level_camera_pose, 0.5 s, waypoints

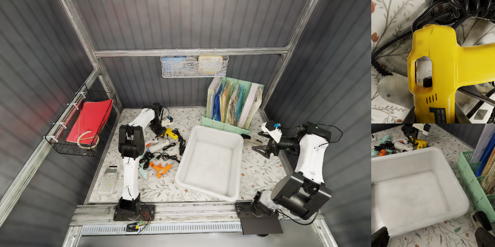R 329 608 396, -70 53 47, 56 0 83, 93. L -185 824 596, 10 99 3, 67 -5 -74, 36. Camera 875, -2 77 64, 100 2 0
R582652349430553547556500583093 L454706399510599503567495426036

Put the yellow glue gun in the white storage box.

R582652349430553548556500583093 L451653399508587548569530434000
